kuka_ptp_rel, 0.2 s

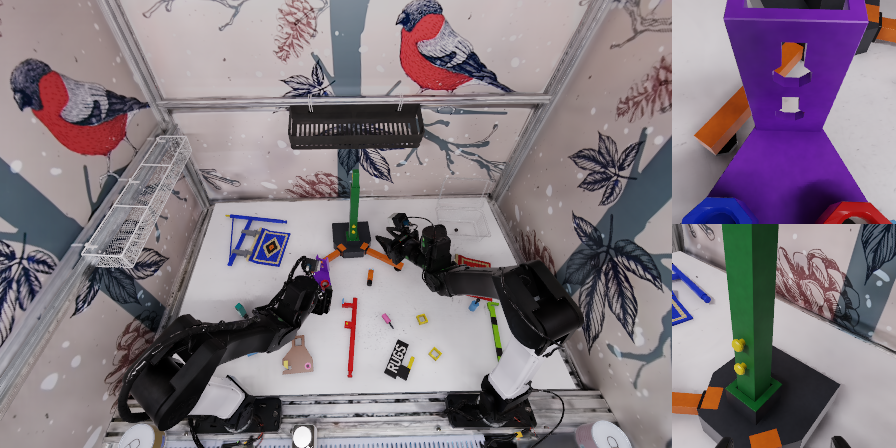R joints 21 102 47 39 -17 -10, 439 -85 157, 75 61 -25, 64 -77 7, 40. L joints -37 80 25 20 -14 -13, 309 120 86, 78 -28 -56, -31 -95 3, 74. Camera -126 65 876, 65 -1 -76, -2 -100 -1

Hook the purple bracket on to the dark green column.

R: PTP_REL {A1 -2.77, A2 0.43, A3 3.88, A4 -7.15, A5 -6.93, A6 -3.44}
R: GRIP(40.9)
L: PTP_REL {A1 -2.06, A2 3.64, A3 8.83, A4 -8.34, A5 -2.90, A6 -4.00}
L: GRIP(33.4)
